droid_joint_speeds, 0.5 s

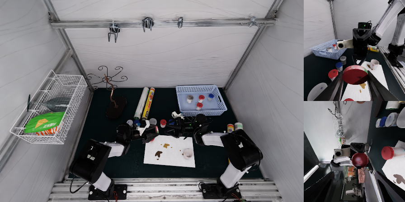R joints 20 102 39 63 -72 90, 288 -25 181, -4 100 1, 0 1 -100, 90. L joints -22 93 27 63 55 1, 283 42 167, 23 -97 -3, -97 -23 3, 52. Camera -83 62 905, 62 0 -78, -1 -100 -1

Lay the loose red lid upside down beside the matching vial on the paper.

[0.00, 0.00, -0.01, 0.02, 0.00, 0.01, 0.02, 0.00, 0.01, 0.00, 0.02, 0.00, -0.01, 0.52]
